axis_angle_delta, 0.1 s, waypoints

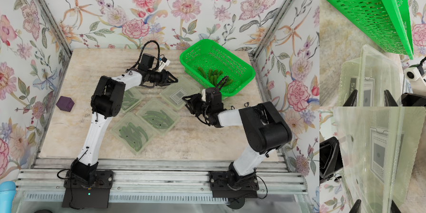R 368 -116 67, 61 61 -51, -36 -36 -86, 32. L 489 -64 67, 4 -92 -38, -34 -37 87, 32. Camera -148 13 885, 51 0 -86, 1 -100 1

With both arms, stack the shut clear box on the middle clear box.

right position: -0.2 0.0 0.2; rotation: -0.66 0.73 0.17 0.7; gripper: 2.7
left position: -0.2 -0.1 0.4; rotation: 0.82 0.28 -0.49 0.9; gripper: 2.6
